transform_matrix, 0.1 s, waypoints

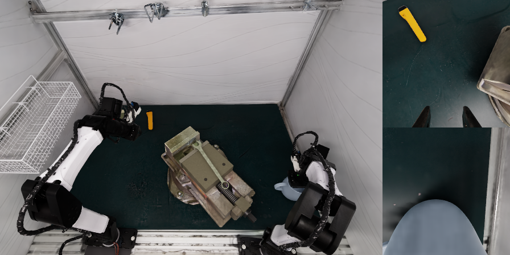R 250 -456 56, 19 -14 -97, 1 -99 14, 18. L 373 245 218, 52 -19 -83, -34 -94 0, 36. Camera -118 -63 870, 63 8 -78, 8 -100 -4
right matrix: 0.981 0.013 0.195 0.250 0.040 -0.990 -0.135 -0.456 0.191 0.140 -0.971 0.056; gripper: 0.018
left matrix: 0.781 -0.338 0.525 0.373 -0.279 -0.941 -0.191 0.245 0.558 0.002 -0.830 0.218; gripper: 0.036

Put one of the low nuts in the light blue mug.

right matrix: 0.985 0.004 0.174 0.246 0.029 -0.990 -0.141 -0.458 0.172 0.144 -0.974 0.049; gripper: 0.000
left matrix: 0.779 -0.347 0.522 0.373 -0.287 -0.938 -0.195 0.244 0.557 0.002 -0.830 0.219
